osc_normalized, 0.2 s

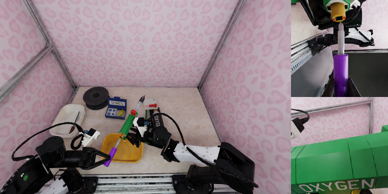R 196 44 238, 35 94 0, 92 -35 -17, 45. L 48 103 292, 5 -98 -19, -12 -19 97, 20. Camera -105 -28 828, 66 -4 -75, -2 -100 3

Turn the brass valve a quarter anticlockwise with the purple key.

[0.000, 0.000, 0.000, 0.000, 0.000, 0.000, 1.00, -0.001, -0.002, 0.000, 0.000, 0.000, 0.000, 1.00]
